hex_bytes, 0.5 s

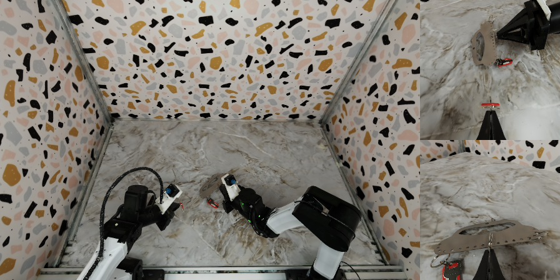R 68 818 426, -57 37 73, 79 1 61, 2. L -99 763 328, 63 58 51, 64 -2 -77, 2. Camera 875, 2 77 64, 100 -2 0

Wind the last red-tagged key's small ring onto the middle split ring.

7888028037FF8397E9FFF800800800800800800FFF
